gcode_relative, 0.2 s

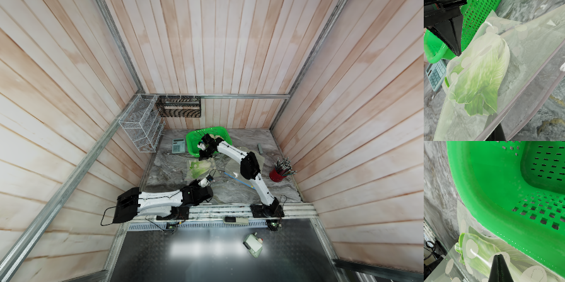R 343 142 89, -10 60 -80, 38 -72 -59, 0. L 181 134 97, 83 -8 -55, -46 -66 -60, 0. Camera -128 64 886, 63 -2 -77, -2 -100 0

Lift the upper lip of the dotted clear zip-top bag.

T1 G91 G1 X0.3 Y0.7 Z0.0 A0.0 B0.3 C0.0 S0.0
T2 G91 G1 X13.2 Y2.4 Z22.0 A6.3 B-0.7 C-2.5 S0.0
